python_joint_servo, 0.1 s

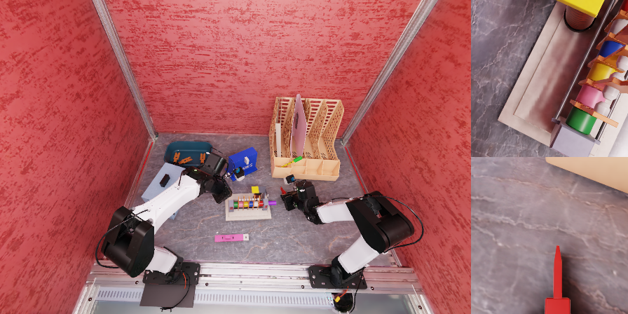R joints 23 96 27 25 0 1, 336 -163 17, 67 28 -69, 39 -92 0, 29. L joints -28 81 59 -41 14 28, 275 110 141, 28 -42 -86, -86 -51 -3, 23. Camera -135 86 872, 63 0 -77, 2 -100 2
right.servo_j([0.405, 1.669, 0.472, 0.437, -0.008, 0.023])
right.gripper.move(0.029)
left.servo_j([-0.486, 1.408, 1.029, -0.716, 0.240, 0.489])
left.gripper.move(0.023)

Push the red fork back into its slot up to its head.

right.servo_j([0.397, 1.693, 0.471, 0.475, -0.012, 0.031])
right.gripper.move(0.028)
left.servo_j([-0.531, 1.319, 0.923, -0.806, 0.266, 0.614])
left.gripper.move(0.028)
